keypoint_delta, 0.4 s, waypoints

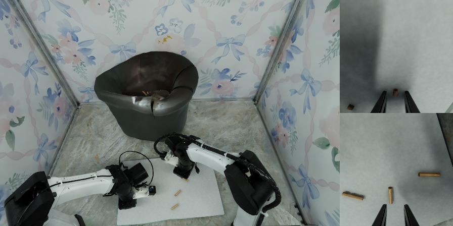R 27 821 362, -5 100 6, 46 -3 89, 24. L -205 859 255, 0 100 0, 17 0 -99, 25. Camera 876, -3 75 66, 100 4 0

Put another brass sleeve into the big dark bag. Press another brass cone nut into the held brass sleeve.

R500520495510499482513502491 L500500500500500500500500500
